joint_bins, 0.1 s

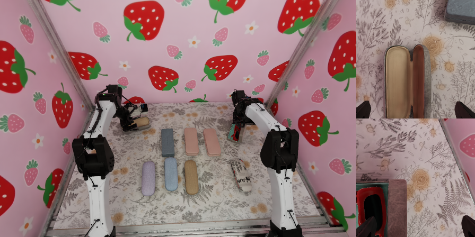R joints 6 140 126 -59 37 20, 540 -357 86, 28 -57 -77, -43 -80 42, 95. L joints 1 139 135 -67 19 76, 541 266 112, 31 -32 -89, -94 -26 -23, 95. Camera -43 74 805, 65 -4 -76, -4 -100 2

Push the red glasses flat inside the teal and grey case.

128 128 128 128 128 128 253 128 128 128 128 128 128 253
